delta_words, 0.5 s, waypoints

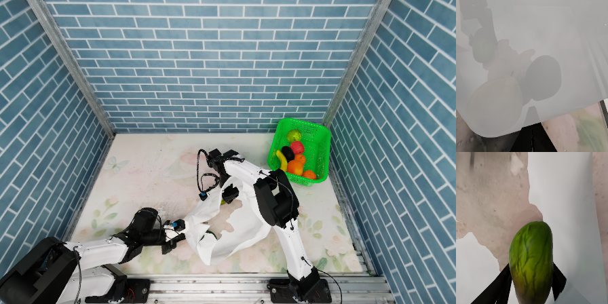R -1 854 462, -2 100 -4, -45 3 89, 52. L -148 846 288, 81 55 21, 23 3 -97, 0. Camera 880, 1 77 64, 100 -1 0

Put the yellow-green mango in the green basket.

R right 1 down 6 near 1 tipnear 1 tipright 1 close 52 L left 4 down 9 near 5 tipnear 2 tipleft 2
